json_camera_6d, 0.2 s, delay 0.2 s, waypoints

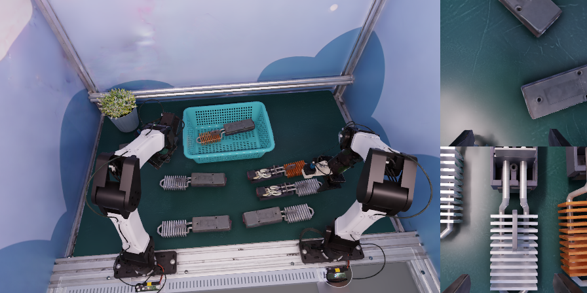R 353 126 963, -40 58 71, -18 -81 56, 74. L -239 42 1021, -33 30 89, 54 -72 44, 66. Camera 936, -3 -57 -82
{"right": {"position": [0.353, 0.126, 0.963], "rotation": [-0.900, -0.088, -0.427, -0.185, -0.810, 0.556], "gripper": 0.074}, "left": {"position": [-0.239, 0.042, 1.021], "rotation": [-0.772, -0.631, -0.076, 0.542, -0.716, 0.440], "gripper": 0.066}}

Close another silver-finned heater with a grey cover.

{"right": {"position": [0.353, 0.126, 0.963], "rotation": [-0.900, -0.092, -0.426, -0.183, -0.807, 0.561], "gripper": 0.075}, "left": {"position": [-0.278, 0.026, 1.032], "rotation": [-0.847, -0.494, -0.198, 0.325, -0.775, 0.542], "gripper": 0.066}}
